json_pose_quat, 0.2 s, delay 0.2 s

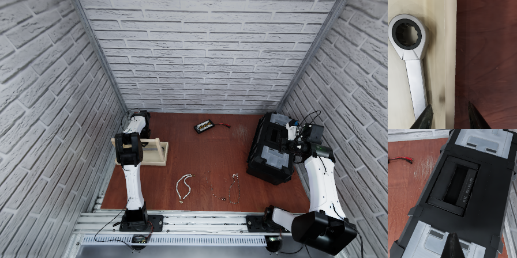R 312 -385 248, 66 -5 -75, -8 -100 0, 0. L 455 382 28, -1 20 -98, 100 0 -1, 42. Camera -119 65 891, 63 -1 -78, 0 -100 1
{"right": {"position": [0.312, -0.385, 0.248], "rotation": [0.014, 0.935, -0.040, 0.351], "gripper": 0.000}, "left": {"position": [0.455, 0.382, 0.028], "rotation": [0.076, -0.705, -0.702, -0.067], "gripper": 0.042}}

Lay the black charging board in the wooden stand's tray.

{"right": {"position": [0.311, -0.385, 0.247], "rotation": [0.014, 0.936, -0.040, 0.350]}, "left": {"position": [0.455, 0.381, 0.028], "rotation": [0.076, -0.706, -0.701, -0.066]}}
